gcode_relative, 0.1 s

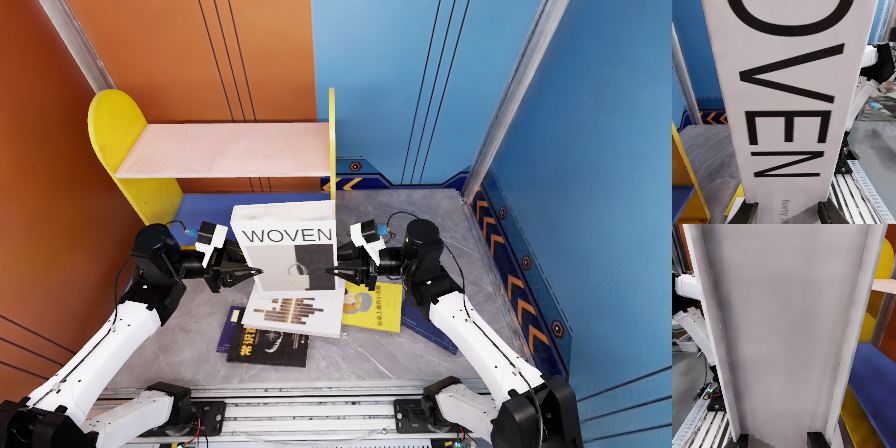R 219 -55 340, 0 100 -1, 100 0 0, 31. L 219 90 341, 1 -100 -1, -100 -1 2, 30. Camera -128 -65 873, 64 0 -77, -1 -100 0

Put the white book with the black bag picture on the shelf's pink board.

T1 G91 G1 X0.0 Y0.0 Z0.0 A0.0 B0.0 C0.0 S15.6
T2 G91 G1 X0.0 Y0.0 Z0.0 A0.0 B0.0 C0.0 S12.1
